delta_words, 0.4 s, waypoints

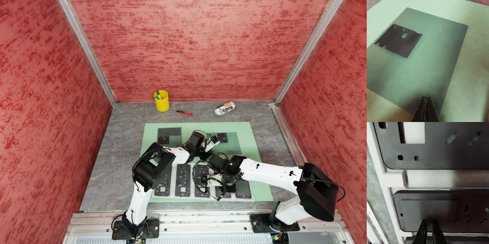R 183 844 250, 0 100 0, 4 0 100, 5. L 143 865 453, 69 64 33, 44 -1 -90, 3. Camera 883, -1 79 61, 100 2 0

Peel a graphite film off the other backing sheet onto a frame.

R left 3 up 55 away 4 tipaway 1 cw 1 tipleft 1 close 1 L left 4 up 64 tipnear 1 ccw 1 tipleft 1 open 40
